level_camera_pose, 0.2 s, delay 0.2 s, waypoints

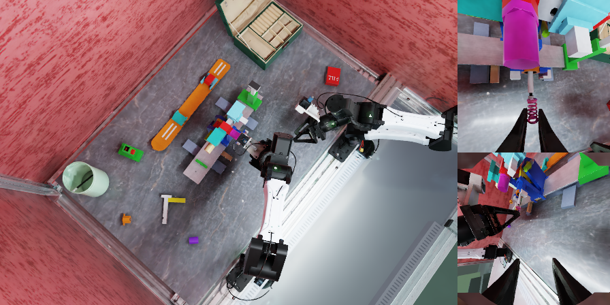R 244 1187 307, -82 51 -27, 23 72 65, 47. L 99 1189 265, -29 80 52, 60 -27 75, 14. Camera 1323, 0 98 20, 100 0 0
R561797327418551473523572565047 L525797316471580552560473575014

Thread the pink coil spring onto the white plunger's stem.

R561797327418550473523573565047 L524797317471580552560473575000
